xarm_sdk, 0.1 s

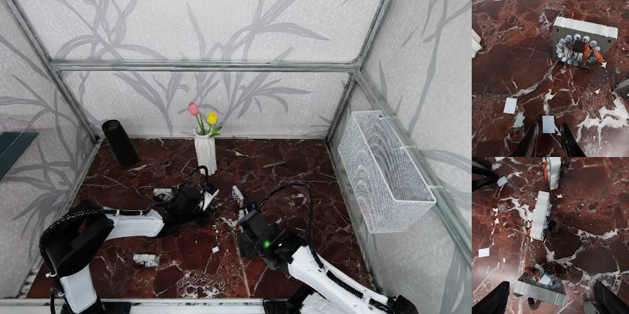R 203 -180 105, 51 12 -85, 28 -96 3, 87. L 341 -23 39, 54 -49 -68, -67 -74 0, 24. Camera -102 -110 867, 64 -1 -76, 0 -100 1
right.set_servo_cartesian([203.4, -179.9, 104.7, 178.2, -31.6, 16.9])
right.set_gripper_position(786)
left.set_servo_cartesian([341.4, -23.3, 39.3, 180.0, -47.4, -42.2])
left.set_gripper_position(219)

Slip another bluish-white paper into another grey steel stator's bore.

right.set_servo_cartesian([216.2, -162.5, 107.9, 179.8, -32.8, 33.5])
right.set_gripper_position(794)
left.set_gripper_position(230)
